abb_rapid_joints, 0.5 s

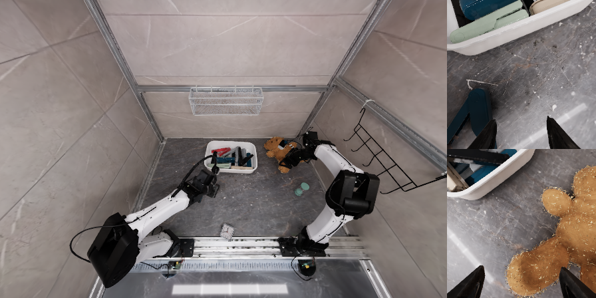R joints -9 106 86 -53 -24 -52, 418 -308 141, 34 35 -87, 72 -70 -1, 79. L joints -35 74 41 -21 -4 -5, 272 121 105, 50 -29 -82, -48 -88 1, 51. Camera -47 65 801, 64 0 -76, -1 -100 0
T_ROB_R: MoveAbsJ [-8.9,105.9,86.2,-52.7,-23.6,-52.1], vmax, fine, tool0;
T_ROB_R: g_MoveTo 79.2;
T_ROB_L: MoveAbsJ [-35.2,74.3,40.8,-21.4,-3.9,-5.3], vmax, fine, tool0;
T_ROB_L: g_MoveTo 50.8;

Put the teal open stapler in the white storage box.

T_ROB_R: g_MoveTo 79.7;
T_ROB_L: MoveAbsJ [-32.9,56.2,26.1,-24.0,-9.8,-12.0], vmax, fine, tool0;
T_ROB_L: g_MoveTo 51.4;
